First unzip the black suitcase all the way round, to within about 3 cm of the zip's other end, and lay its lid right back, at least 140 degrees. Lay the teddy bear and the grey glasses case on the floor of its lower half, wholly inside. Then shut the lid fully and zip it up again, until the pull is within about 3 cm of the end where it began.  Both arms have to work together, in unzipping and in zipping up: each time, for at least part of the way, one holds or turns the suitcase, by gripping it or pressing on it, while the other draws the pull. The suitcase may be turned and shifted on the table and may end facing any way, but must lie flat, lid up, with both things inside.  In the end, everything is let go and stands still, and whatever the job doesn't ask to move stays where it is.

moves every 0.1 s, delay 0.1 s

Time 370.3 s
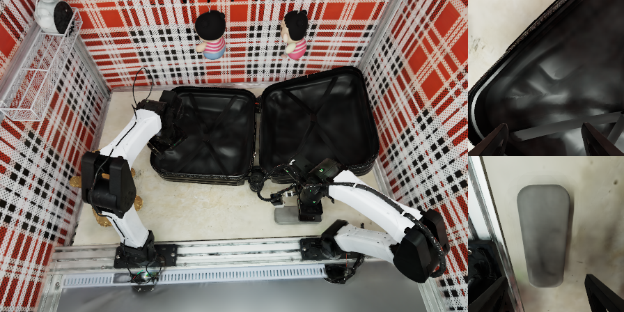C560 R555714322501600499498501600081 L441704374492599512568496573071

L470464529520494511500
L470464528520494511500
L473464529520496511500
L475465530520497510500
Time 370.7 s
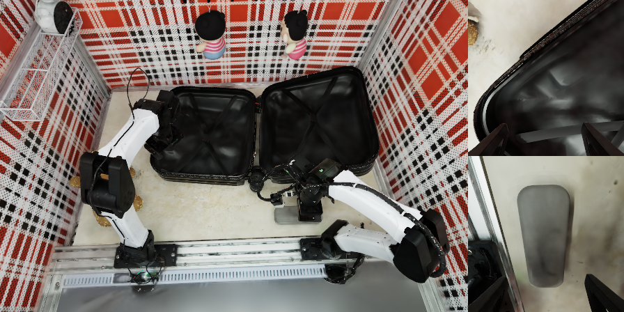C560 R555714322501600499498501600081 L438704374489599511563498577071

L477465530520499510500
L479465530520500510500
L479465530520500510500
L480465530520500509500
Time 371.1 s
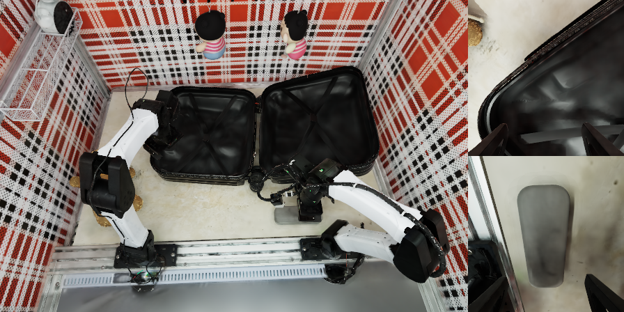C560 R555714322501600499498501600081 L437703374488599512562498579071

L481469528519501509500
L485478523515501508500
L489490517509501507500
L493498511504500506500
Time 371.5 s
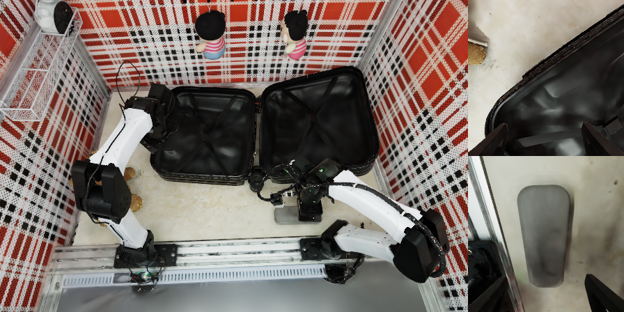C560 R555714322501600499498501600081 L433695379484596525562490578071

L495500507502500504500
L497502504
L499504501
L500505500
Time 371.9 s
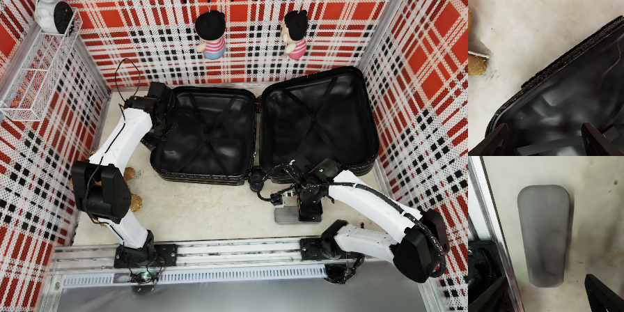C560 R555714322501600499498501600081 L431694381480594529563490577071

L501505499
L501504499
L501503499
L501501499
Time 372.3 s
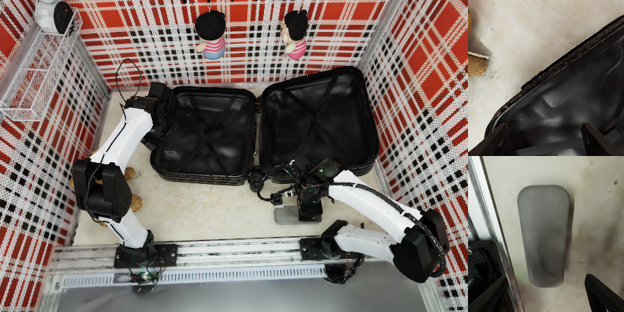C560 R555714322501600499498501600081 L431695381480594528563491577071

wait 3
L489499496500492501505
L476497493500484502505
L465495490500477504500
L459493487500473506500
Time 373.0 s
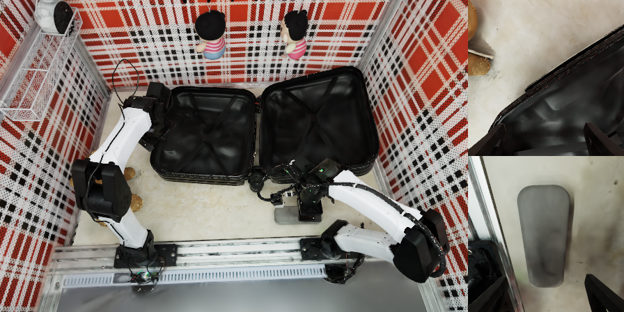C560 R555714322501600499498501600081 L428695381477594526557491582076

L460491485501473508500
L460491482501472508500
L460491480501472509505
L459489479501472509505
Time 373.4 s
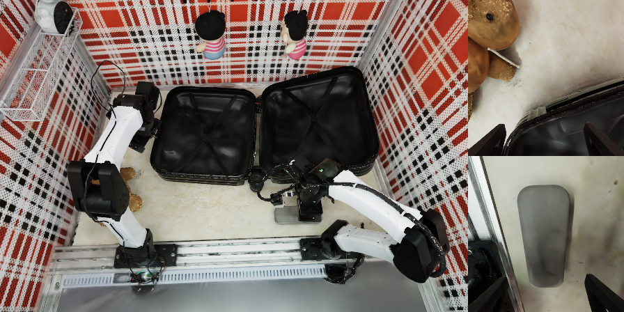C560 R555714322501600499498501600081 L416693378466592520534492594077

L460488478502472510500
L461487476502473510500
L461487474502473511500
L462485473502473511500
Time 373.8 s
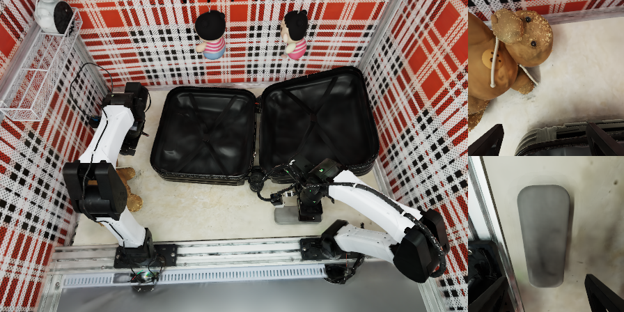C560 R555714322501600499498501600081 L404690372455589511508492599080

L462483472503473512505
L463482470503473513505
L464482468503474513505
L465481467503474514500
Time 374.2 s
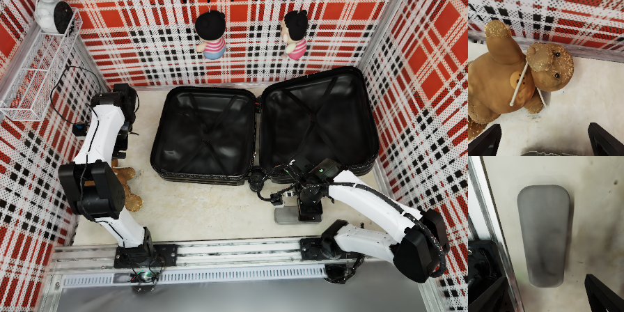C560 R555714322501600499498501600081 L393687366446584500482488598085

L466480466503474515500
L466479465503474515500
L470493469497479511500
L474506473493483507500
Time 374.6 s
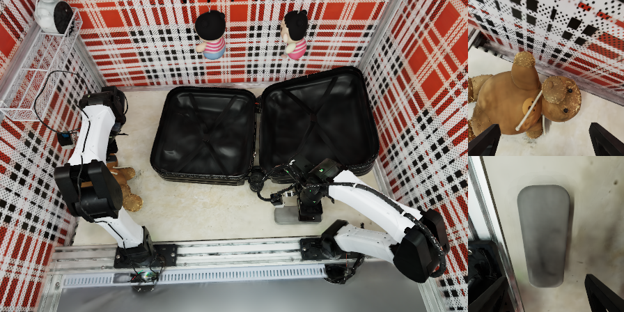C560 R555714322501600499498501600081 L382683358438578488460482590087

L484511481491490504500
L491517486489495501500
L496518488489498499500
L497519487488499498500
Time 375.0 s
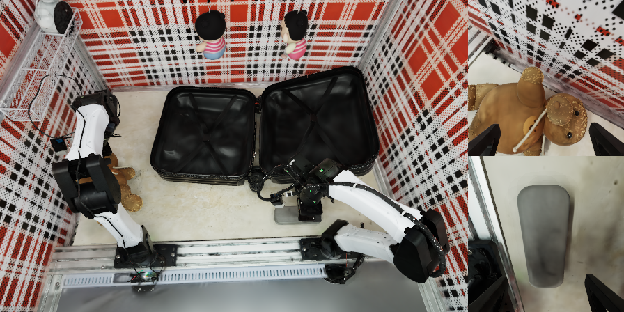C560 R555714322501600499498501600081 L377686355438575478450484585087

L498519488489499497500
L499517489490500497500
L500515490491501497500
L501514490492501497500
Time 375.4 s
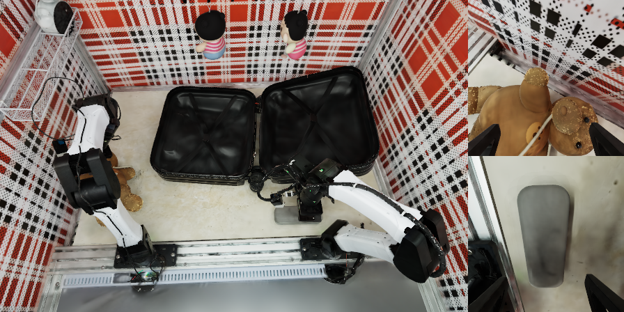C560 R555714322501600499498501600081 L376691354440575473449490585087

L501514491492501496500
L501515491492501496500
L501514491492500496500
L503512491493500496500
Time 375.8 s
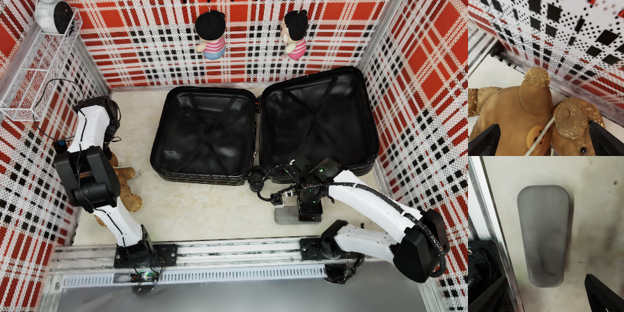C560 R555714322501600499498501600081 L375693353441575470449494586087

L503509491494501497500
L504506491495501497500
L503505491495501497500
L503505491495500498500
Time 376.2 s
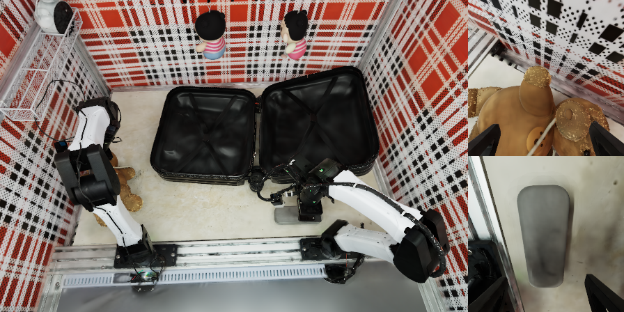C560 R555714322501600499498501600081 L375695353441575469449495586087

L503504491495500498500
L503504491496500498500
L503502493496500498500
L502501494497500499500
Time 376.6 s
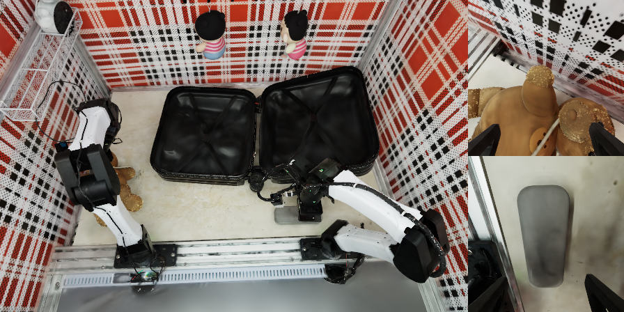C560 R555714322501600499498501600081 L375696352442575468449498586087

L501499496
L501499498
hold
hold
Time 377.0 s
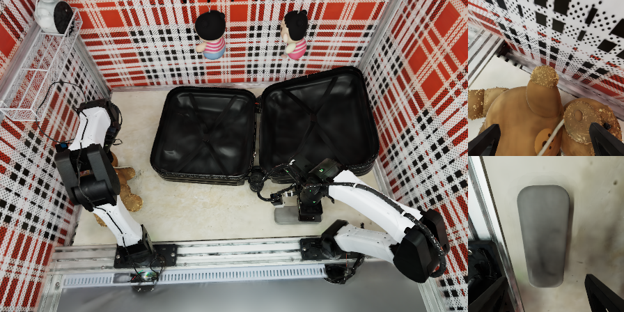C560 R555714322501600499498501600081 L376696351443575466449500586087

hold
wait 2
R498514500 L492508497
R497525499500498500500 L486515493501499500500
R498528498 L484515494
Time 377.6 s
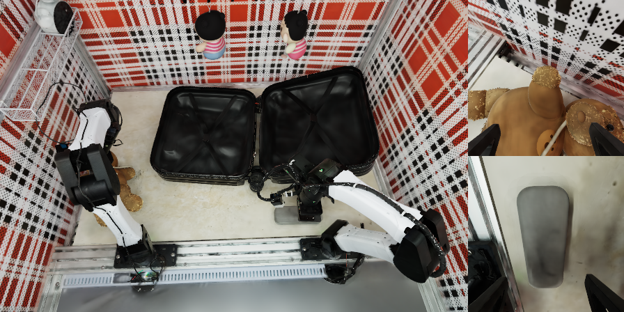C560 R554715322500600500498500600081 L375698350444575464449502586087

R499530498 L483513498504499502500
R499527500 L484510503506501502500
R499526500 L485509503506501503500
R500520499 L487504504506501503500
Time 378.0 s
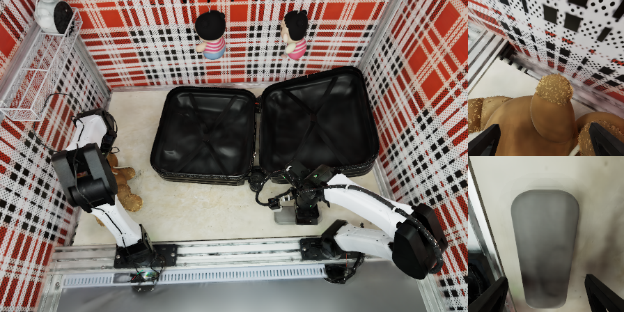C560 R554723322501600499496501600081 L372704346446575461447505585087

R500517499 L488501505506501503500
R501516498 L489501505506501503500
R503517496 L488502504505501503500
R503517495498500498500 L488503504505501503500
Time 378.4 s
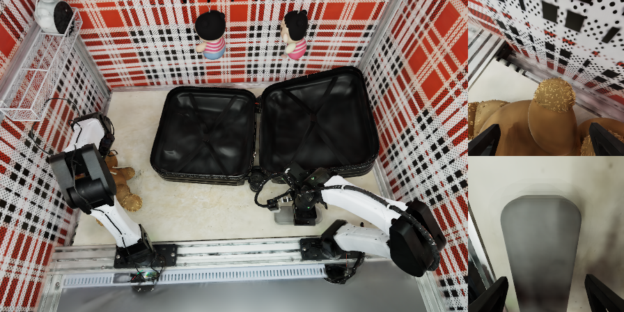C560 R553727322500600500496500600081 L370706345446575462447504585087

R503516496498500498500 L489504504504501503500
R503516496498501498500 L489504504504501503500
R504513496 L491504505504501503500
R504511495 L493503506504501502500
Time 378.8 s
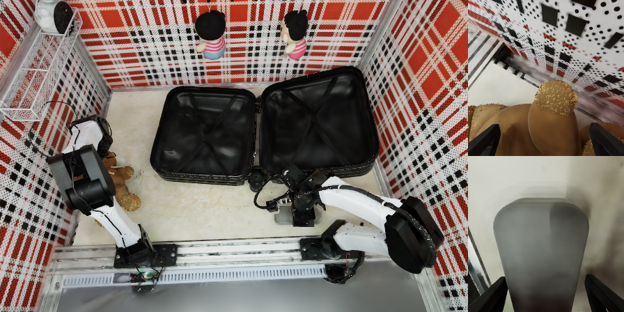C560 R553729322500600500496500600081 L368707344445575462447503585087

R504508495 L495503506504501502500
R505508495498501498500 L496502507504501501500
R506508494497500498500 L496502506504501501500
R506508494497500497500 L496502507504501501500
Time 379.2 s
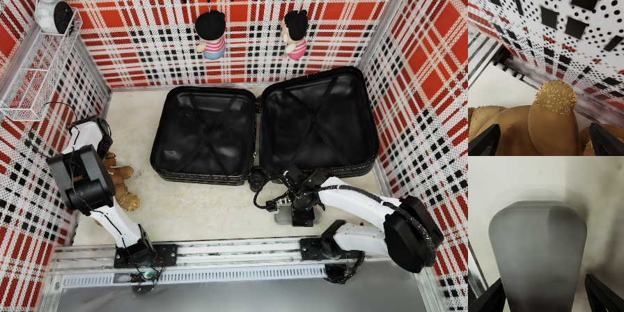C560 R552730323500600501496499600081 L367707344444574463447503585087

R506506494497500498500 L497502507504501501500
R503503497 L497502507503501501500
R502501499 L498502506503501501500
L498502506503501501500
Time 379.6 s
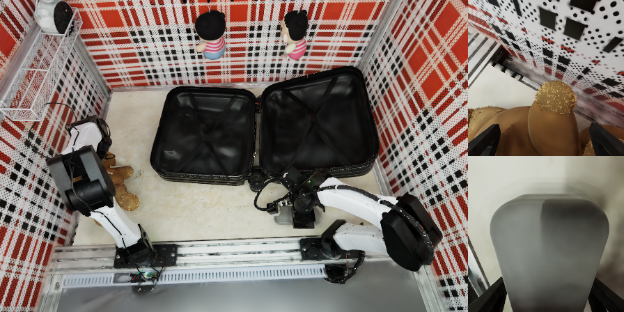C560 R554732321502600498496502600081 L367707344444574463447502585087

R500500500500500500492 L499502506503500500492
R500500500500500500492 L499501507503500500492
R500500500500500500484 L500501506503500500484
R500500500500500500484 L500501504502500499484
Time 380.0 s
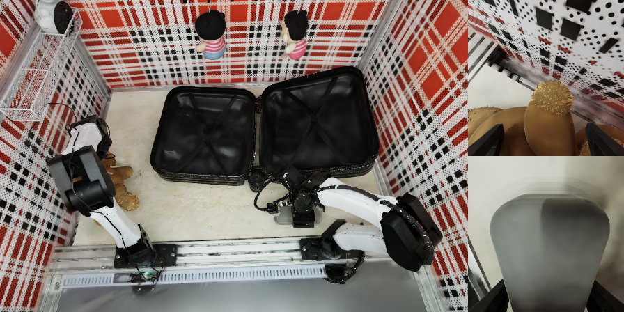C560 R554732321502600498496502600071 L366708345443574465448500585077

R500500500500500500484 L501501502501500499484
R500500500500500500484 L502500499499500499484
R500500500500500500484 L501499498498500499484
R500500500500500500492 L501498497498500500484
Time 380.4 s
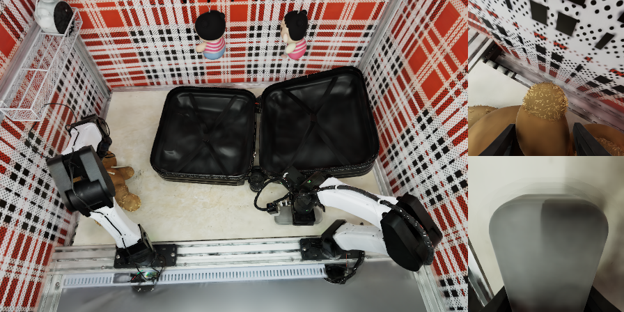C560 R553732321502600498496502600060 L366708346444576467448498585052

R500500500500500500492 L500498498499500501484
R500500500500500500492 L499498498499500501484
L499498498499500501484
L499498498499500501492
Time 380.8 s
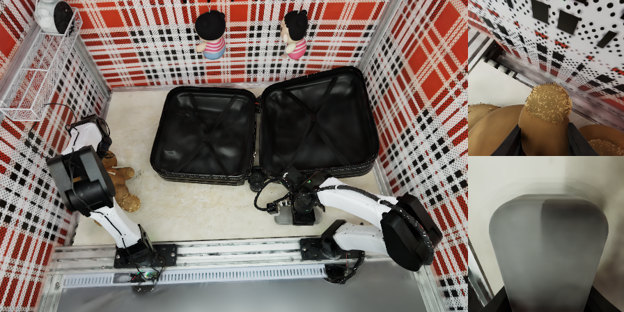C560 R553732321502600498496502600060 L366708346444576467448499585040

L499498498499500501492
L499498498499500501492
L499498498
L499498498
L499498498
L499498498
L499498498
L500498499
L499498498
L500498499
L500499499
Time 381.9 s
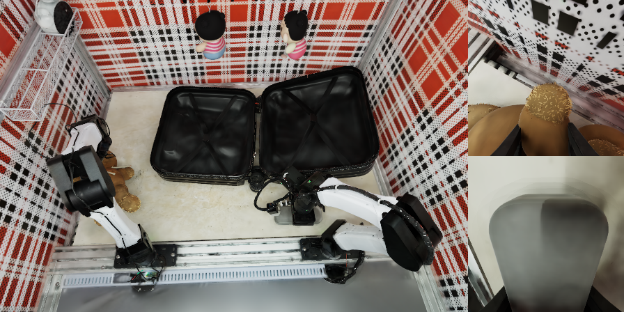C560 R553732321502600498496502600060 L366708345444575466448499585040

hold
hold
hold
R494486502 L501493502
R488473503 L502486503
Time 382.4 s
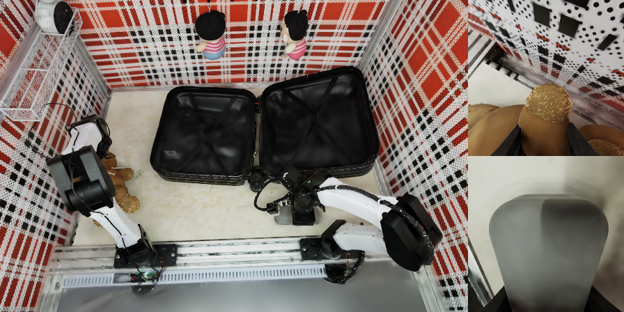C560 R554732321502600498496502600060 L366708345443575466448500585040

R482459507 L503480504
R485466506 L502483505
R484469503 L503483504
R484471500498502497490 L504482503
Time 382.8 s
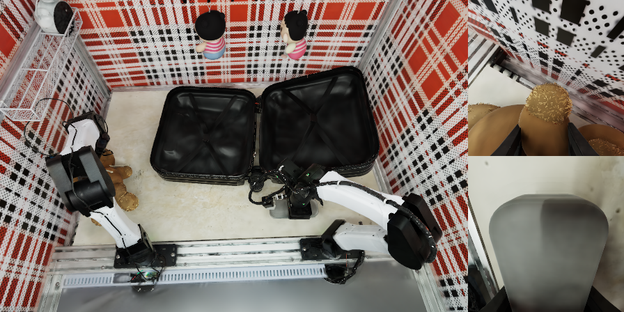C560 R548722324499600501495499600060 L366704345444575465447501585040

R477464503498502497490 L505478504
R482471505 L504482504
R482472503500503499490 L507481504
R482472499499503498490 L509479505503502501490
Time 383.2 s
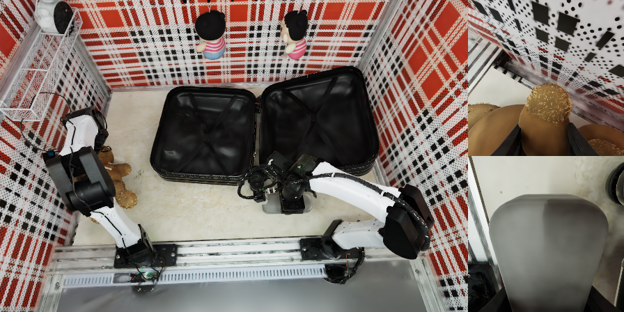C560 R541714326500600500494500600060 L367699346444575464447501585040

R474465500 L510475507504503502490
R480472502 L508480505504502502490
R480473502500503499490 L510477505505503503490
R479474502499503498490 L513474507506505503490
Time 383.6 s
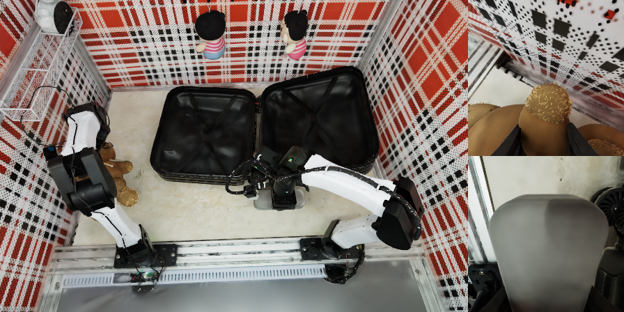C560 R533706326500600500494500600060 L369695347443574465449501586040

R471469504499503498490 L516471510508507504490
R465471511501503500490 L518468511509508504490
R466476514500504499490 L517468509509507505490
R466480516500504498490 L517469508509507505490
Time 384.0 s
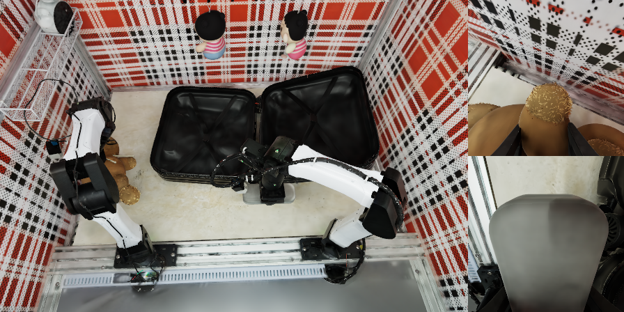C560 R523698329501600499495501600060 L374688350438574473456496590040

R478487511500504498490 L512477506507504504490
R476489511500503499490 L512477504507505503490
R474489512500503499490 L513475505507506503490
R464487518500503500490 L517472506509508503490
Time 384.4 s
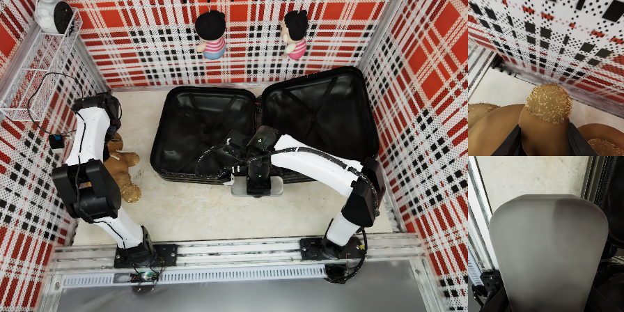C560 R515695333502600498498502600060 L378683352434572479462492592040

R472491513 L513475505508506502490
R475493512501503500490 L511480504506508501490
R474494513501503500490 L510485504503511500490
R464494520502503502490 L512486506501515499490
